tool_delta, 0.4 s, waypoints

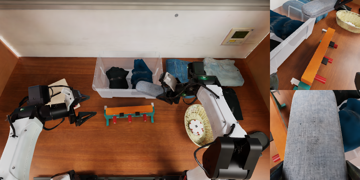R 129 624 323, -67 70 23, 38 6 92, 61. L -182 577 235, 84 41 36, 46 -17 -87, 87. Camera 820, 1 88 47, 100 -1 0

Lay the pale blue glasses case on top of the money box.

R555396530527505468490 L535524557457504537501
